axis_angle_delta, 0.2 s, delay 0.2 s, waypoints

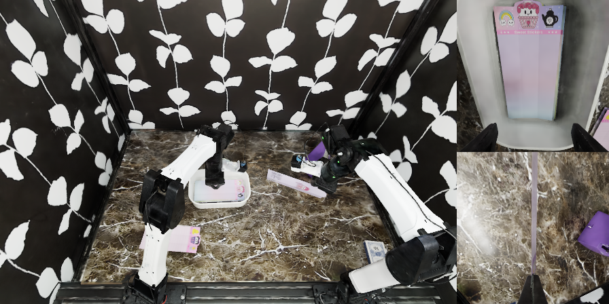R 296 -216 212, 20 15 -97, 91 -41 13, 0. L 376 120 122, 5 -2 -100, -100 -3 -5, 73. Camera -119 87 878, 64 -2 -77, -1 -100 2

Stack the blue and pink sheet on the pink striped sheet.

right position: 0.0 0.0 -0.1; rotation: 0.13 -0.09 0.99 0.4
left position: -0.2 -0.4 -6.8; rotation: 0.23 0.95 0.23 6.4; gripper: 8.2
